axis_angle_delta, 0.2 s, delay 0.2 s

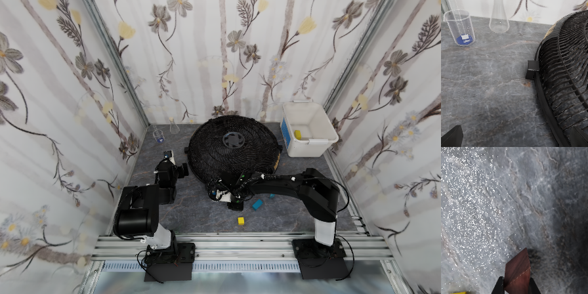R 190 38 34, 3 17 -99, 99 -15 0, 19. L 393 320 91, 91 2 -42, 6 -100 7, 94. Camera -127 88 870, 62 0 -78, -3 -100 -2

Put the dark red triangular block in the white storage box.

right position: 0.0 -0.1 7.7; rotation: 0.19 -0.46 -0.87 10.9; gripper: 0.0
left position: 0.0 0.0 0.0
